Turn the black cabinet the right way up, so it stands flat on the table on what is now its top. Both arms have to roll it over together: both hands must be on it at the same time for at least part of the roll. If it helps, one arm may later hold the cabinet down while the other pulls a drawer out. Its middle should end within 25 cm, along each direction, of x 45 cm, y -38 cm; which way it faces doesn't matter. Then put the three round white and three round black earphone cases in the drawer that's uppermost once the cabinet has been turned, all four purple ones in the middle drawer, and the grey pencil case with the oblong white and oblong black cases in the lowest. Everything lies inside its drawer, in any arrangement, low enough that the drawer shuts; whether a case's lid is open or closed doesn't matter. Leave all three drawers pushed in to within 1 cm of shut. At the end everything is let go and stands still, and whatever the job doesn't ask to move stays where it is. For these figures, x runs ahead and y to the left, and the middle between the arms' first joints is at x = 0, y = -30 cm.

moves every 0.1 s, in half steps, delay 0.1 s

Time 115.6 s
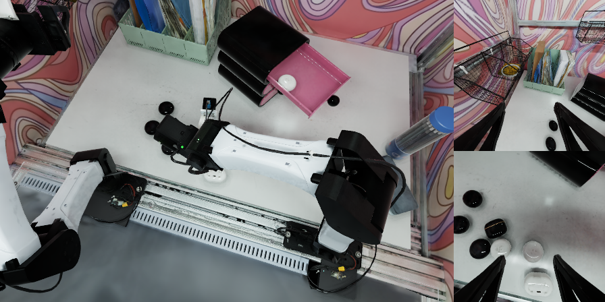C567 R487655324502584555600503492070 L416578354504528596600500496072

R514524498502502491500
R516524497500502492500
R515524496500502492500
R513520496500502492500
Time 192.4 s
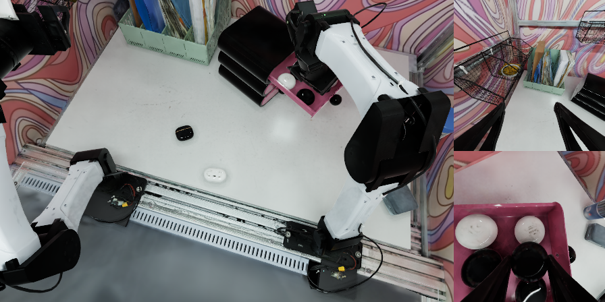C567 R563638361544586525564490423051 L416578354504528596600500496072

R493504492
R494504493
R496502495
hold
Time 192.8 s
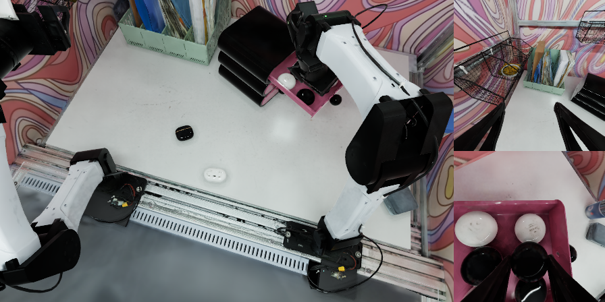C567 R562639361541588525565491424051 L416578354504528596600500496072

hold
hold
hold
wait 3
R502500499499502498514
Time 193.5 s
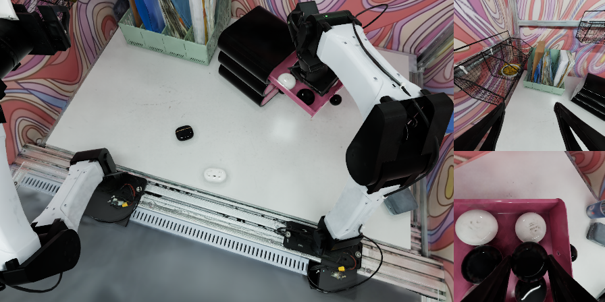C567 R562638361541588525565492425051 L416578354504528596600500496072

R500500500499502498509
R500500500499502498507
hold
hold
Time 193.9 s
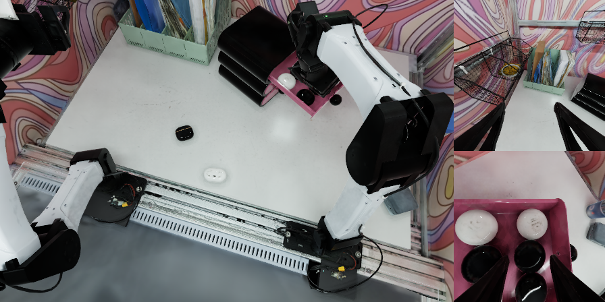C567 R562638361541588525565492425059 L416578354504528596600500496072

hold
hold
R497484505
R498468507
